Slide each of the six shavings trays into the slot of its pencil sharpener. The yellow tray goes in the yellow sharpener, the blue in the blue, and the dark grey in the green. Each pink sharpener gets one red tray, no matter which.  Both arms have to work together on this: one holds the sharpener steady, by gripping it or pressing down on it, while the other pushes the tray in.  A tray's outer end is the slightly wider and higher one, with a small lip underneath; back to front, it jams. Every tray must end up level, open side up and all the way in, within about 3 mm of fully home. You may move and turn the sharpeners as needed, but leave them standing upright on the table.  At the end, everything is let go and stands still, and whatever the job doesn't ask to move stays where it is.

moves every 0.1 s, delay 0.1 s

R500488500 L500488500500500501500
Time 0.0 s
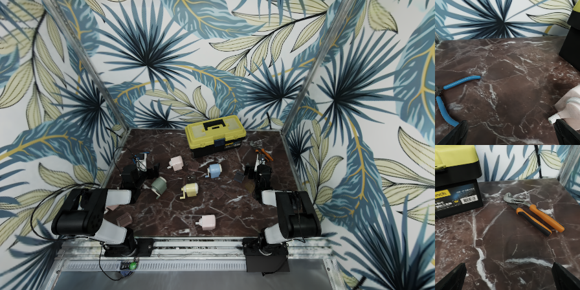C552 R559702371509543590600499490093 L410702371506542590600498494094

R500477500 L500476500500500503500
R499455499499498501500 L500454499
R498436502499497501500 L501437500501500502500
R495429498495494501500 L500431496498500502500
R491437491489492500500 L501438489493500502500
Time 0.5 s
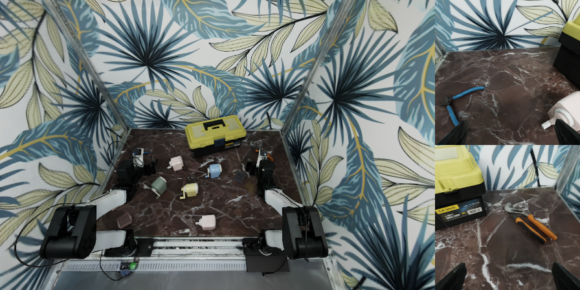C552 R559687372508542590600500491093 L411686371506539592600499494094

R488450481482489499500 L501449479487499502500
R484458474478487499500 L501456471483499502500
R479463466475485498500 L501462460479498502500
R475465459474483498500 L500465451477498502500
R474476456476483497500 L501480445476497502500
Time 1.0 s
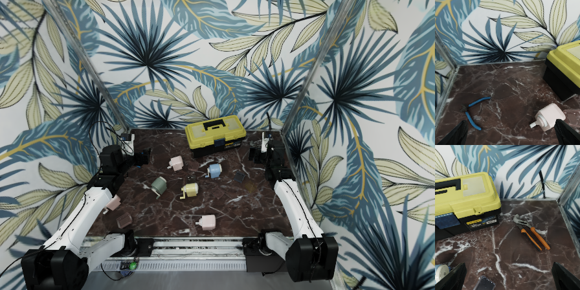C552 R555659369498553585600499503093 L412658365506544590600500493094

R472489455477484497500 L500494443475497501500
R472500457478485497500 L499505443475497501500
R473503458479486496500 L498510443475496501500
R474501461482487496500 L499509443477496502500
R475501461483487496500 L499507442479496502500
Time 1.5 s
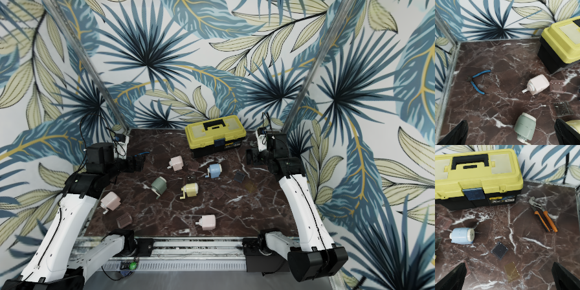C552 R545651356486570570598499520093 L413651347505565576600499495094

R484501471488491497500 L497505458485496502500
R484501471489491497500 L495504458485496502500
R481502468489490496500 L496504456484496501500
R475499465488489496500 L498501450483496501500
R475498463488490495500 L497501452484496501500
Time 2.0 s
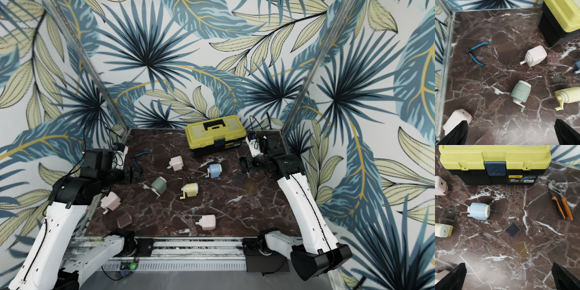C552 R537652344480581555594500535093 L414653331503578562600499496094

R479499464489492495500 L496501456486496502500
R484500466490494495500 L494502463488495502500
R489500471491497495500 L494501469491496502500
R495499481494499496500 L493501479493496502500
R496498485496500497500 L493499486496497502500
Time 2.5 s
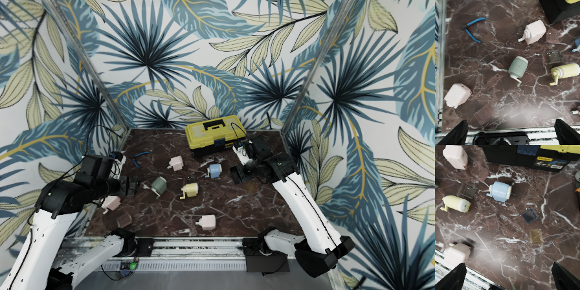C552 R527652333477588542588500548093 L415653318503586551600498498094

R497498487497501498500 L494497492499497502500
R495496487497500498500 L495496495
R495496489 L496495496
R496496490498500498500 L495496496
R497497491 L496496497
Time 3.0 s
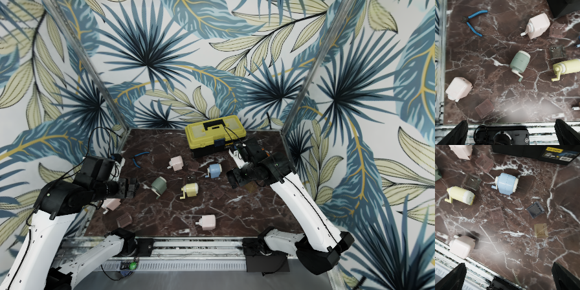C552 R524653328479590538587500550093 L414653316501587548600499500094

R497496491498500499500 L497498498
R497496492 L499499499
R499495494
R500495496
R501495498
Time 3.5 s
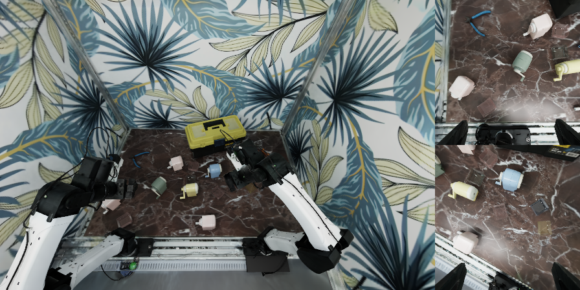C552 R523653325479591535586500551093 L413653315499587549600500501094

R501495498
R501496498
R501496498
R501496499
R501498500
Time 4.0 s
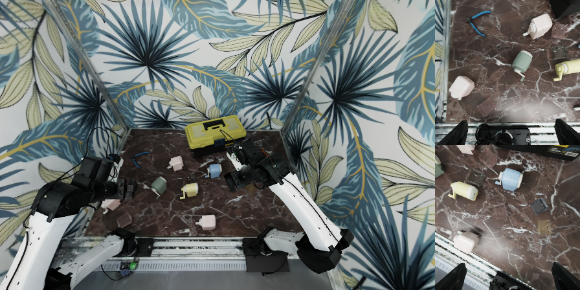C552 R523652325479591536587500550093 L414653315499587549600500501094

R501499500
hold
hold
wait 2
R490500505 L512500497501505500500
R481500510 L524499494502509499500
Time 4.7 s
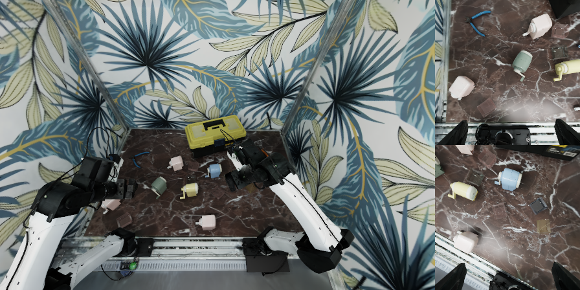C552 R523652325480591536587500550093 L414653315500587549600500499094

R474509515501499500500 L535500491503513499494
R473518518503500501500 L536500490504512499494
R479519516504500502500 L527502492503508500490
R484528513507498505494 L523503494503506501493
R487535512510497507494 L524504496504507501500
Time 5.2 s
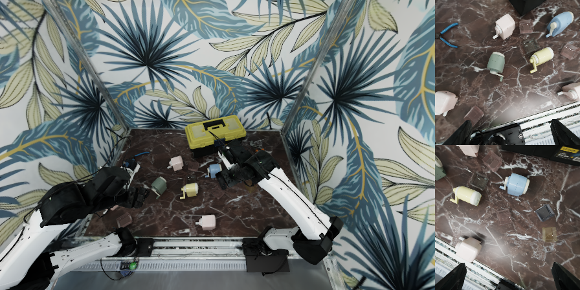C552 R515657329480591535586499552092 L429651310515585551597498475084

R489536510512495508488 L525505497504509501500
R488530511516493512488 L529506497504511501500
R485527513520490514490 L533505497505514500500
R486519512517491513495 L528505499504512500500
R486519513518490514500 L530505499505513500500
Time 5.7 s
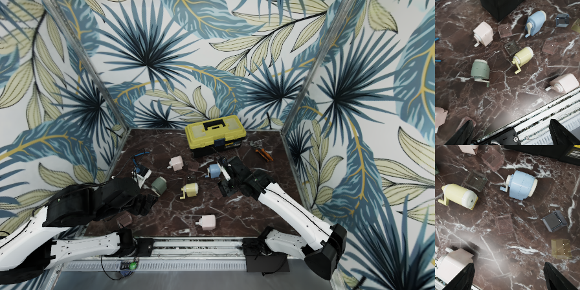C552 R514675329473586543583498555075 L440651306526582551590498457082

R484521515519489516500 L533505498506516500500
R488518511516490513500 L529505498505515500500
R487519510516490512500 L529506498505515500500
R484517512517490514500 L530506497505516499500
R487523509516490513500 L531506495504517499500
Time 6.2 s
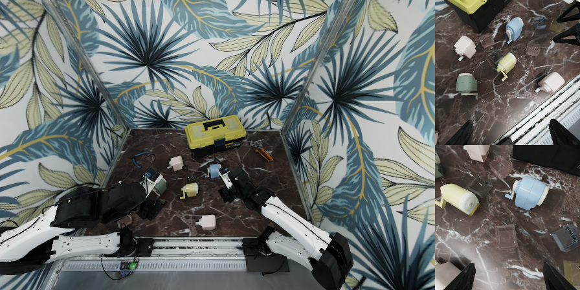C552 R512690330458575552577499563074 L451651304538578550581499441082

R489526508513492511500 L533508494504519498500
R487523509513493511500 L535509493504521498500
R488519509511494510500 L533510492503520498500
R490521508509495508500 L537512491503523496500
R491518508509496507500 L542514489504525495500
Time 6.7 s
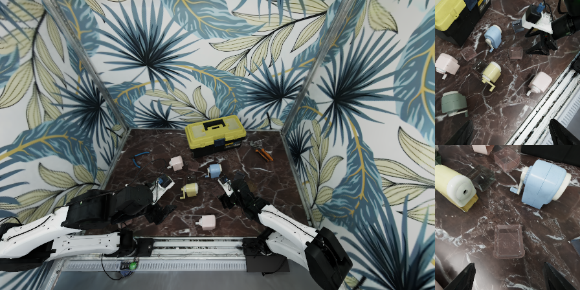C552 R512704330452569554575500567074 L460653302548575545568500427082

R491508507508496506500 L545521488504528494500
R493499505507497505500 L546523488504529493500
R493490506507497506500 L544527489504529491500
R495492504506497504500 L542529490504528490500
R497495501504497503500 L534522492503523491500
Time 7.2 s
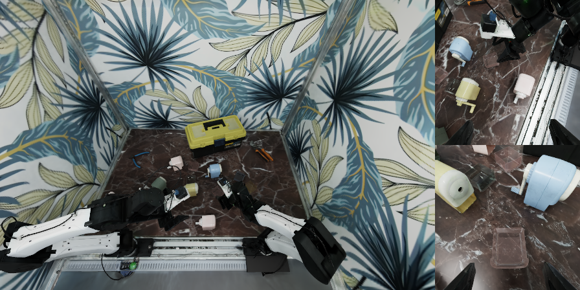C552 R510708332449565556574500567074 L473664298562572530543500410082

R499498500503497502500 L531523493503522491500
R500499499502498502500 L528525494503521490500
L526534494503521490500
R499498499 L520524495502516492500
R499498500 L518522496502514492500
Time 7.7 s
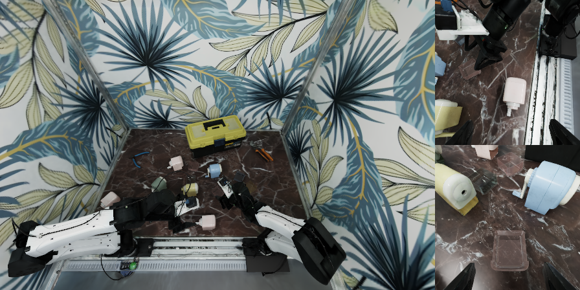C552 R510708332446563556572500569074 L480679296570570515522499403082

L516519497503512491500
L513526497502510493500
L511527497501509494500
L510516499502508494500
L509511500502506494500
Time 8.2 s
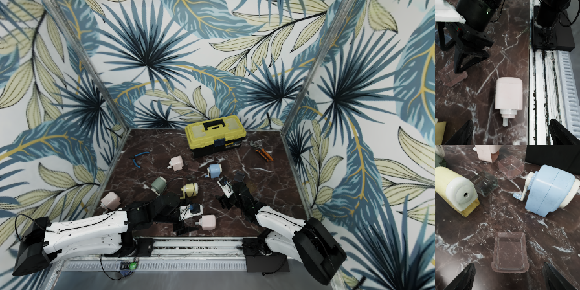C552 R509707332446562557572500569074 L484690295573568508512499401082

L507509500502505494500
L505511500501504496500
L503513499500503497500
L503511500500503497500
L502511499500503497500
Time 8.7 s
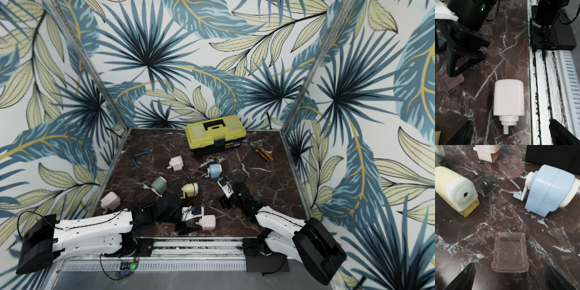C552 R509707332446562557572500569074 L485694295576565507509500400082

L501511499500503497500
L501511499500503498500
L501508499500503498500
L501505499500503498500
L500504499500503498500
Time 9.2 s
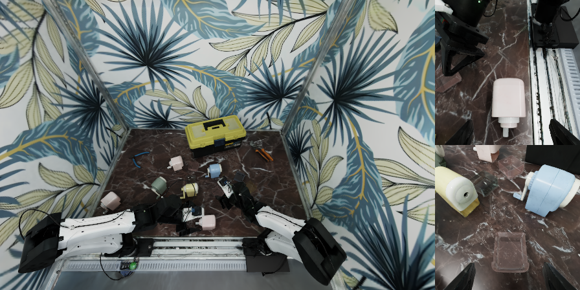C552 R509707332446562557572500569074 L486696295576565507509500400082

L499505499
L499505499
L499506498
L499505498
L500502498
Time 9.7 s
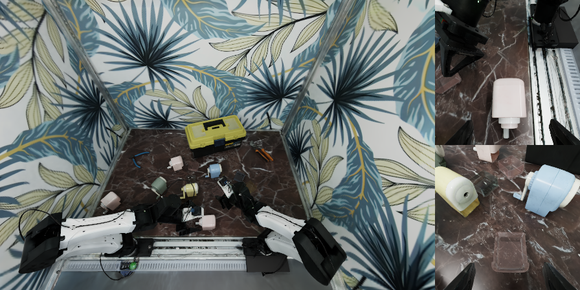C552 R509707332446562557572500569074 L486697295577564505507500400082

hold
hold
hold
hold
hold
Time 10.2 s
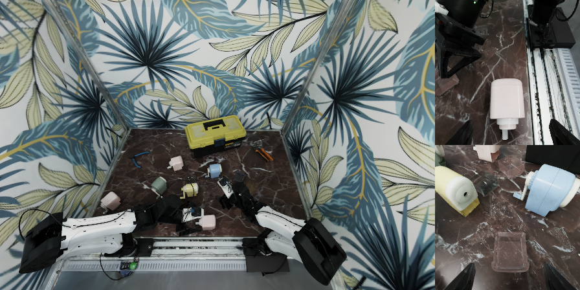C552 R509708332446562557572500569074 L486697294578563504506500400082

R498506502 L505507502
R496512505 L510512503
R494521508500501500500 L517521504
R492523512 L522524505501501499500
R491518513504502503500 L521522505502500497500
R490511514506502504500 L520518503502500496500
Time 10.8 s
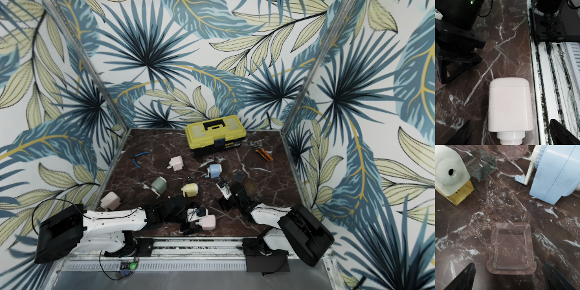C552 R509718332449567553572500569074 L489706296575566503506498400082

R491502513507502505500 L515509501503500495500
R492497512507501505500 L512504502503500495500
R493493509506501505500 L508499502503499496500
R495494507504501504500 L506498501502499497500
R496494505503501503500 L504498500
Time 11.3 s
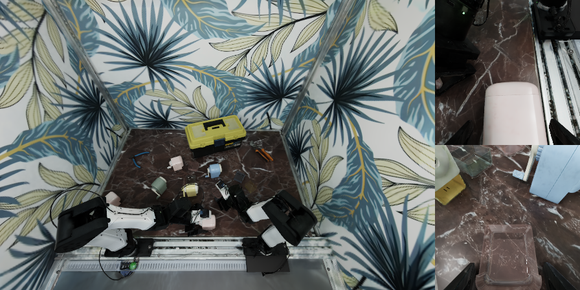C552 R508721335448565556573499569074 L493711297577564503505499400082

R497497504 L503499499
R498498503501501502494 L501501498500499501494
R498498502501501502494 L501502498500500501494
R498499502500500501488 L501502499500500501488
R499499501500500501488 L500502500500499501488
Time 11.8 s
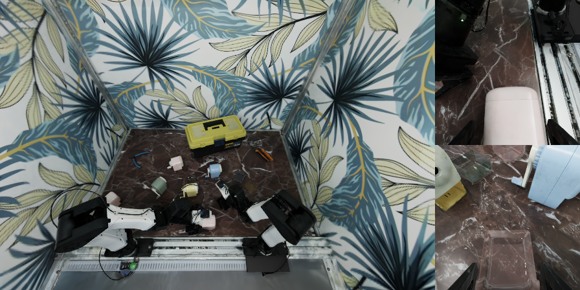C552 R507720336447562558573499568064 L494711297578563504505500400073

R499500500500500500488 L501500500500499500488
R499500501500500500488 L501499500500500500488
R502491499500499500488 L500499501500500500488
R505482497500498500488 L500499501500500500488
R518477497501494500488 L500499501500500500488
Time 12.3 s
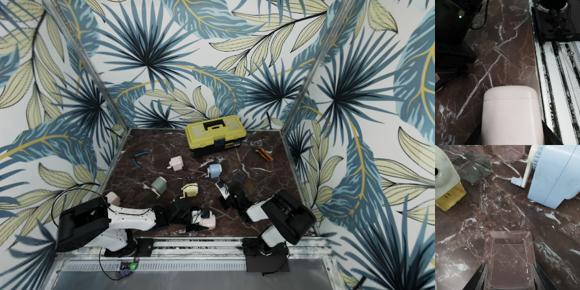C552 R508720336447562558574499568048 L494711296577563504505500400054

R530477498500490500494 L500499500500500500494
R533489494498487498494 L500499500500500500494
R531500490496482496494 L501499500500500500494
R528503490496479497504 L500499500500500500504
R529500495497477499500
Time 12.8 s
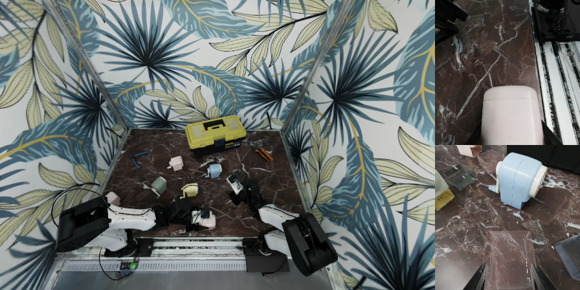C552 R522712339446561558572499569047 L494711296577563504505500400053

R516495496500480500500
R512495483500475501500 L503492502
R513496471500471502500 L505485504500502500500
R517496471499475503500 L505482505
R505496460500476504500 L514479511500506498500
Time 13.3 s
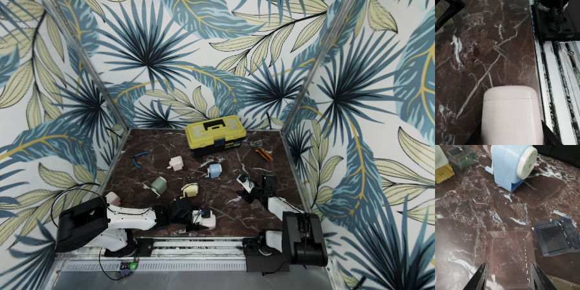C552 R536712339440564548561498579047 L494710297576565503505499400053

R491497447500475505500 L522478518501509497500
R487496439499477505500 L528479522501512497500
R487496451499482506500 L521487514501511498500
R491499451498484506500 L522494512500513499500
R494502451497485506500 L524499515499515499500
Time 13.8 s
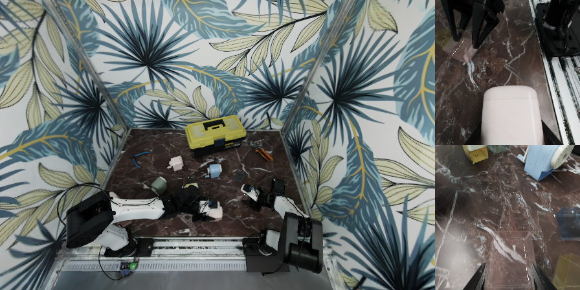C552 R538713327432564535542496591047 L502704304577564499498500400053

R497503448497485507500 L531499521500516499500
R493502455497487507500 L524496517500514497500
R489502465498488508500 L519499510500513497500
R488502474499491507500 L515504506500512497500
R490503480498493507500 L515508507499511498500
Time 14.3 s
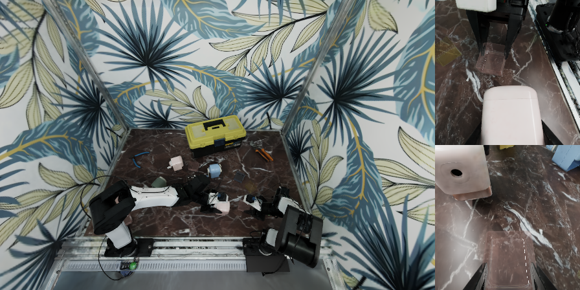C552 R540717315428564525530496595047 L512705312575565488485500401053

R491502483498496507500 L513507507499510498500
R492501487498497507500 L511503506500509497500
R492499488499498506500 L509499504500507496500
R490497491499498506500 L507500502500506496500
R488495493499499506500 L505503501499505497500
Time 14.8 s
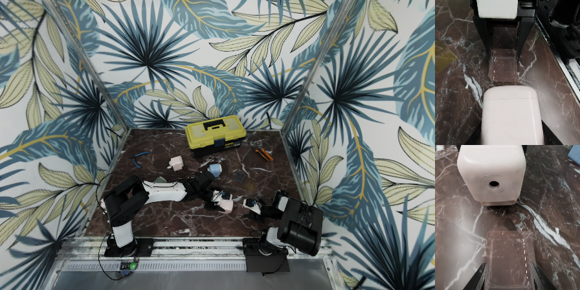C552 R540720312426563523527497596047 L515709315574565484479500402053

R487496494498499505500 L505504501499504497500
R486496494497499505500 L505505502499504497500
R487496494497500504500 L506503502500504496500
R490496493496501504500 L505502502500503496500
R492496492496501504500 L504501502499503497500
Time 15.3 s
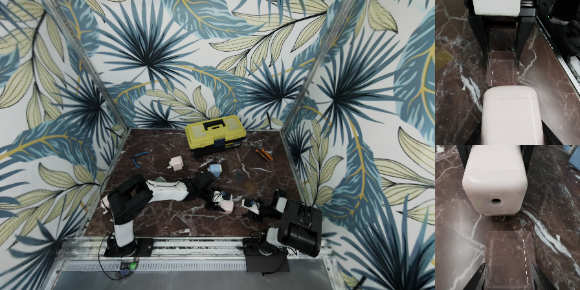C552 R538720313425562523526495596047 L516711315574565482477500403053

R493496492495501505500 L503501501499502498500
R493496492496500504500 L502501501499502498500
R493496491496500504500 L502501501
R493496491496500504500 L502501501
R494496493496500504500 L502501501
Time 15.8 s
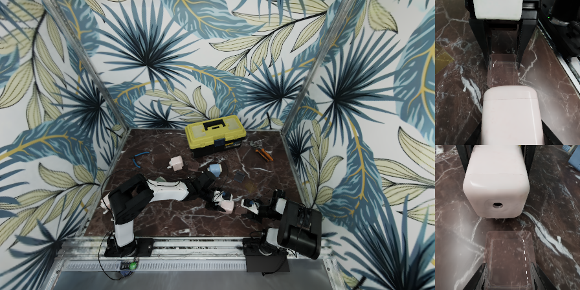C552 R537720313425562523527496596047 L516711315574564481476500403053

R496497495497500504500
R497497498499500503500
R498498499
hold
hold
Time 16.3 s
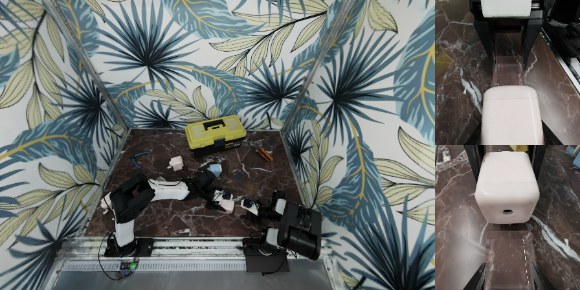C552 R536719311423560521527500596047 L517711316575563480475500403053

hold
hold
hold
R497502501
R494503501
R489500504
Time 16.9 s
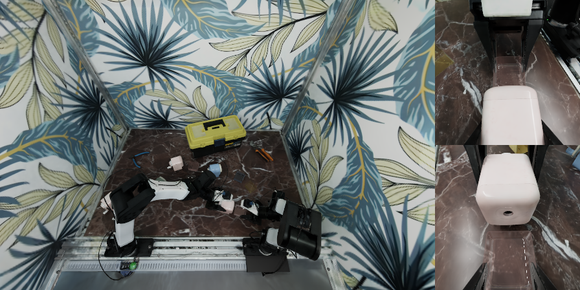C552 R535719311423560521526500596047 L517711316575563480475500403053

R488497508
R491496510
R493498511501503500500
R493500510500503500500
R492500510
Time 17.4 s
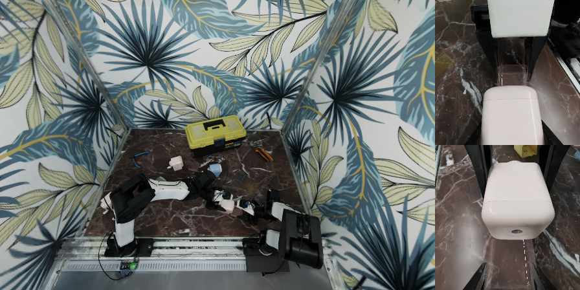C552 R531719311423560519524501597047 L517711316575563480475500403053

R492500510502503500500
R493500511503503500500
R492500510502502500500
R493499508 L502501499
R495499507 L503501497
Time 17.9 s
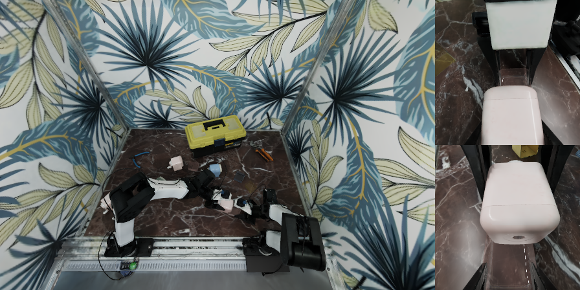C552 R528720312423561520526502597047 L515711317575562479474500404053

R496499506 L504501496
R497499506 L505501496
R497499506 L505501496
R497499506 L505501496
R497499506 L505501496
R497498506 L505501496
R497498506 L505500496
R497498506 L505500496
R497498505 L505500496
R497498506 L505500496
R497499505 L505501495
R503499504 L505501496
R509499502 L505501496
R514499501 L505501496
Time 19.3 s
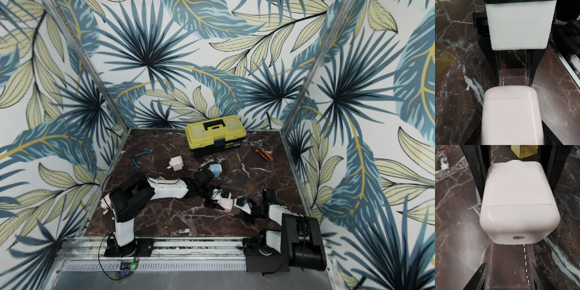C552 R528720312423560520527502596047 L515711317575562480474500403053

R516499500503499498500 L504501496
R513499500503498497500 L501501497
R511499499503497497500
R511499500503497497500 L498501500
R511499502503498497500 L498501500
